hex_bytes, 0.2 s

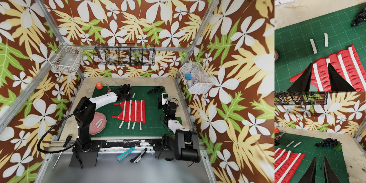R 214 724 468, -25 21 94, 97 0 26, 20. L -76 791 524, 19 83 52, 95 -2 -33, 37. Camera 880, 2 80 60, 100 -2 0

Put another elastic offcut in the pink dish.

800800800800800800CC18D589491F8088207EC9FB
